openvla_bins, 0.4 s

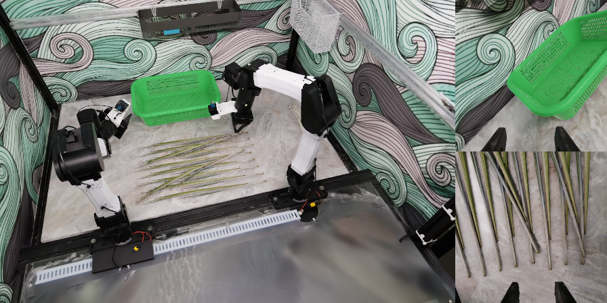R 31 -91 1104, -21 63 75, -13 -77 62, 32. L -382 -142 1120, 26 -60 75, 79 58 20, 43. Camera 929, 0 -66 -75

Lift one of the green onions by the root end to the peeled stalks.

128 156 155 130 115 82 89 127 128 128 128 128 127 116
